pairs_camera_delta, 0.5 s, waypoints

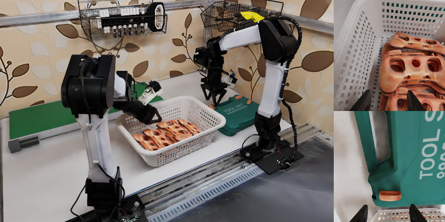R 194 -46 1108, 1 85 52, 46 46 -76, 53. L -44 22 974, 63 32 71, 60 37 -71, 44. Camera 634, -1 -85 -52

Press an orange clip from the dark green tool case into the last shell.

R: position x=+0 y=+16 z=+9 rotation rx=-0.2 ry=-0.2 rz=+0.3 grip=-1 | L: position x=-46 y=-70 z=-15 rotation rx=+2.5 ry=-9.7 rz=-6.7 grip=+1
